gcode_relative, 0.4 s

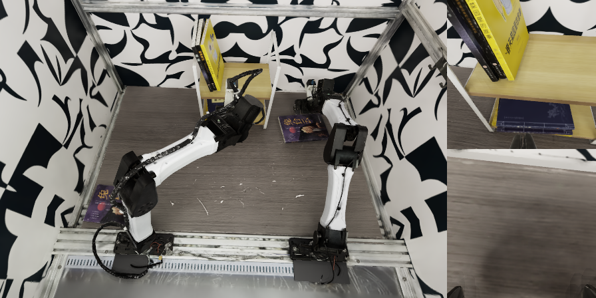R 631 -343 30, 58 9 -81, 14 -99 -1, 90. L 420 27 284, 92 13 -38, 13 -99 -2, 0. Camera -125 38 904, 50 0 -86, 3 -100 2

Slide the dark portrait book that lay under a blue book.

T1 G91 G1 X-8.8 Y-0.2 Z-19.5 A0.0 B1.6 C0.0 S89.9
T2 G91 G1 X-0.1 Y-0.8 Z-0.3 A-0.1 B0.0 C-0.1 S0.0
